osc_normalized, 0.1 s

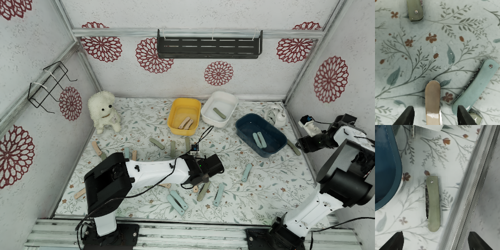R 377 -514 91, 48 6 -88, 34 -93 12, 70. L 234 -11 56, 47 -2 -88, 1 -100 3, 45. Camera -102 6 792, 63 3 -77, 3 -100 -1

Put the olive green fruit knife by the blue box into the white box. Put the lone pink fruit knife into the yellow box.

[-0.002, -0.003, -0.017, 0.000, 0.000, 0.000, -0.45, -0.023, -0.004, -0.002, 0.001, -0.005, 0.005, 0.04]
